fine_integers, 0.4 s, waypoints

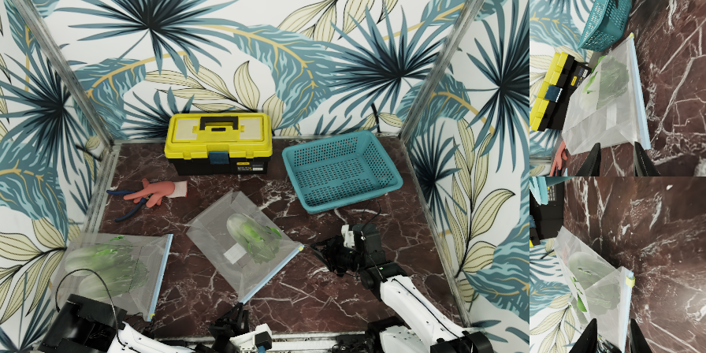R 248 -162 100, 47 64 -60, -44 -41 -79, 28. L 86 49 108, 87 -38 -32, -47 -39 -79, 27. Camera -97 2 996, 56 -2 -83, -3 -100 1
24798,-16239,9979,-20776,8148,-2888,2755,8642,4904,10844,-17661,14992,-15853,2723

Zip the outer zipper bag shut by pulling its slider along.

23886,-16664,11569,-20866,8341,-2338,2875,8708,4917,11550,-17580,14765,-16056,2866
